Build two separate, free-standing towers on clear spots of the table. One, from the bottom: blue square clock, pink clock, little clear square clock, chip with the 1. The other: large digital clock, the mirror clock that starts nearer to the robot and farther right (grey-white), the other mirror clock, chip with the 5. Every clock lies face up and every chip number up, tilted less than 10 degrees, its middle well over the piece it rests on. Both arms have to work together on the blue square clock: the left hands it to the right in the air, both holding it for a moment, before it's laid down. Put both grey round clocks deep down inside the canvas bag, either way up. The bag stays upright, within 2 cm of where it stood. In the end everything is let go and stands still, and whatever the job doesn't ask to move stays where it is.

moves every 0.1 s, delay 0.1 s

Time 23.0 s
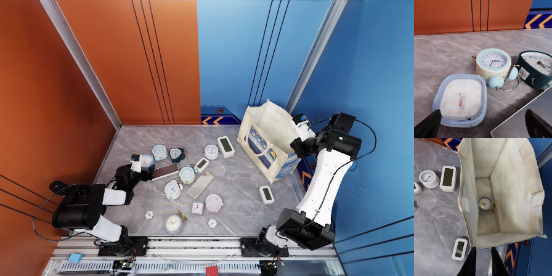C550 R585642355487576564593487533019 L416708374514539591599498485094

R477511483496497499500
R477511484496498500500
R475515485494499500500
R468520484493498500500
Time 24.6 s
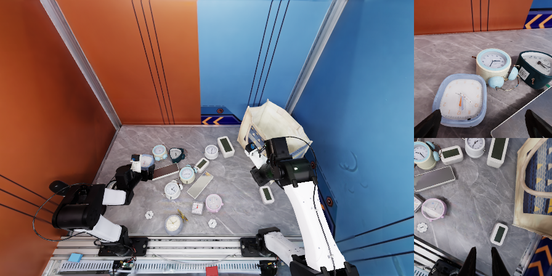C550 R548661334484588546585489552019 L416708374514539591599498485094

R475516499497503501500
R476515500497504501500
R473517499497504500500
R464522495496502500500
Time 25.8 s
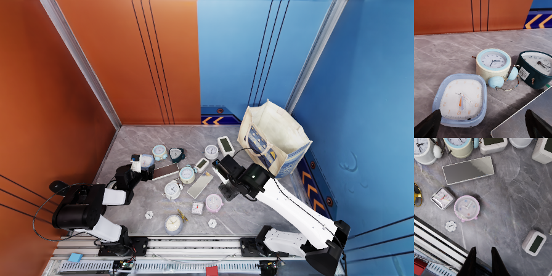C550 R518677323483593532578493562019 L416708374514539591599498485094

R470519496496502500500
R470519496496502500500
R467519494496501499500
R460523491495499499500
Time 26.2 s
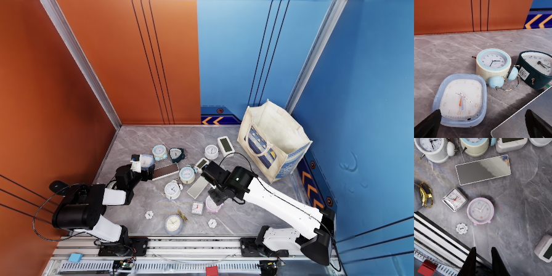C550 R509682319483595528577495564019 L416708374514539591599498485094

R468517495496500500500
R466514496497501501500
R462512495496501502500
R455517491495499501500
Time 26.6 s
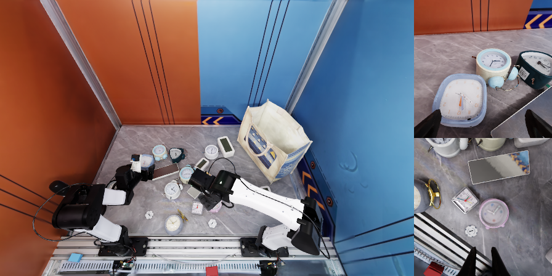C550 R500688316486596523575495566019 L416708374514539591599498485094

R464515493496500501500
R465515492495500501500
R463514491495499502500
R460515490494499501500
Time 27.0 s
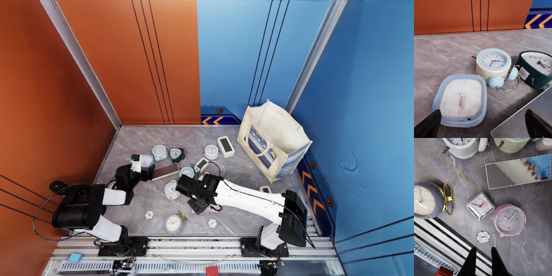C550 R490693313487597520573496568019 L416708374514539591599498485094

R464517490494499501500
R470515492494499500500
R475512493495500501500
R477510494496500501500
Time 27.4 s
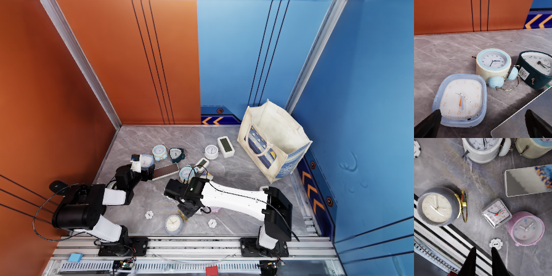C550 R481697310486598516571498571019 L416708374514539591599498485094

R481510494496500500500
R483510495496500500500
R485509496496500500500
R485509496496500500500
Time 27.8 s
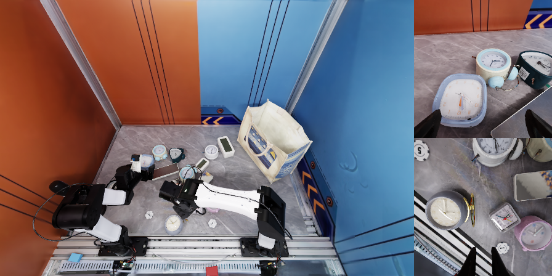C550 R477698308486598514570500571019 L416708374514539591599498485094

R485509495497500500500
R485510495497500499500
R489509496497500499500
R491508498497501499500
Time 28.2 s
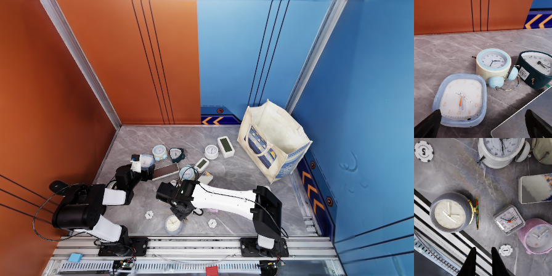C550 R474699307486598514569500572019 L416708374514539591599498485094

R494507499497501500500
R494506499497501500500
R495507499
R495506499
R495506500
R496504501
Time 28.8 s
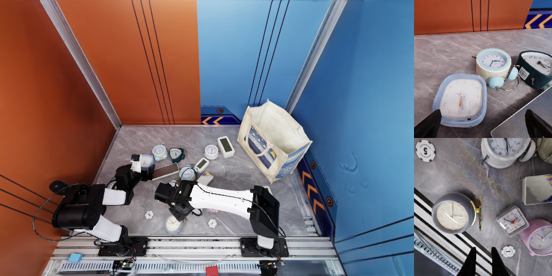C550 R473700307486598512570501572019 L416708374514539591599498485094

R498501501
hold
hold
hold
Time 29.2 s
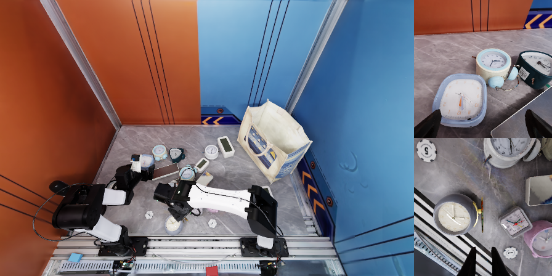C550 R472701307486598511570502572019 L416708374514539591599498485094

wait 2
R498513502
R496525503
R497526502
R500532502
R499529503
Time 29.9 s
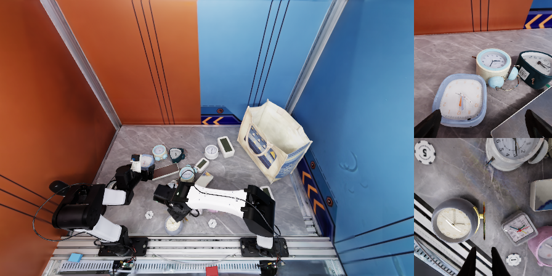C550 R470705307485598511570502572019 L416708374514539591599498485094

R499526503
R500524503
R501522503
R502520503
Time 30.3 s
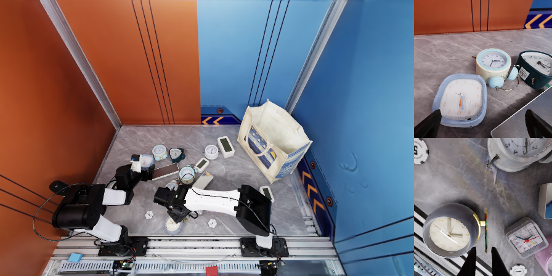C550 R469712308485598511570502572019 L416708374514539591599498485094

R504519502
R504517502
R505517502
R505517502
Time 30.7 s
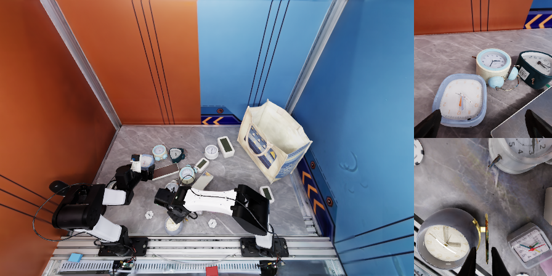C550 R468715308484598511570503571019 L416708374514539591599498485094

R506517501
R506514500
R506510500
R507509500
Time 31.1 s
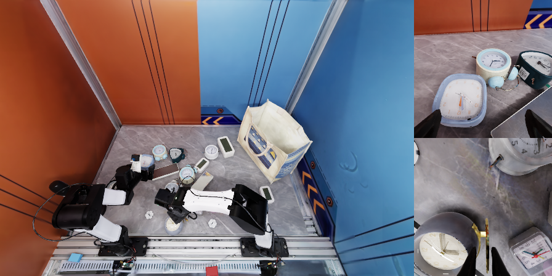C550 R467717309484598512570503571019 L416708374514539591599498485094

R508508500
R507507500
R504504500
R502502499500498499481
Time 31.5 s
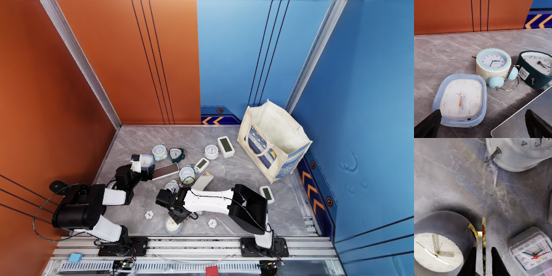C550 R469719309486598511570502571019 L416708374514539591599498485094

R501501499500499500481
R501501500500499500494
hold
hold
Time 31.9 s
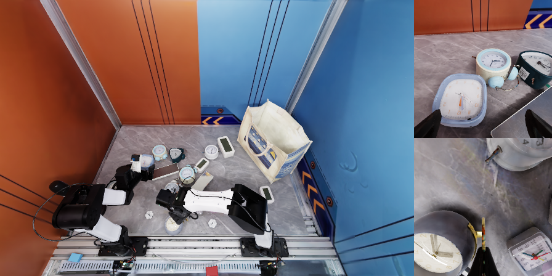C550 R469719309486598511569502572003 L416708374514539591599498485094

hold
hold
hold
hold
hold
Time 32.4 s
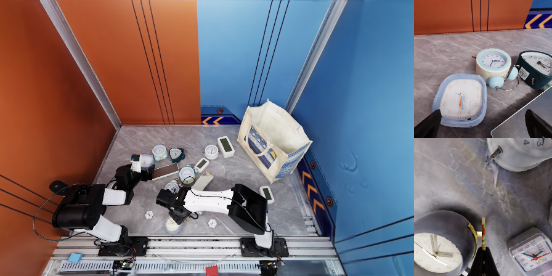C550 R469719309485598511569502572003 L416708374514539591599498485094

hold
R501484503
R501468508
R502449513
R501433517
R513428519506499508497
